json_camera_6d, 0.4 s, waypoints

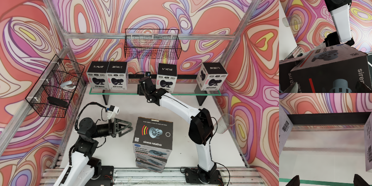R 39 -38 910, -11 -28 95, 99 2 12, 69. L -48 158 635, 99 -14 5, -2 -47 -88, 73. Camera 881, 0 -66 -75
{"right": {"position": [0.039, -0.038, 0.910], "rotation": [0.056, -0.961, -0.272, 0.992, 0.024, 0.120], "gripper": 0.069}, "left": {"position": [-0.048, 0.158, 0.635], "rotation": [-0.143, -0.871, 0.470, -0.021, -0.473, -0.881], "gripper": 0.073}}

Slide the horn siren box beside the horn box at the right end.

{"right": {"position": [0.057, -0.106, 0.991], "rotation": [-0.012, -0.834, -0.551, 0.979, 0.101, -0.176], "gripper": 0.069}, "left": {"position": [-0.049, 0.185, 0.606], "rotation": [-0.066, -0.933, 0.354, -0.063, -0.350, -0.935], "gripper": 0.074}}
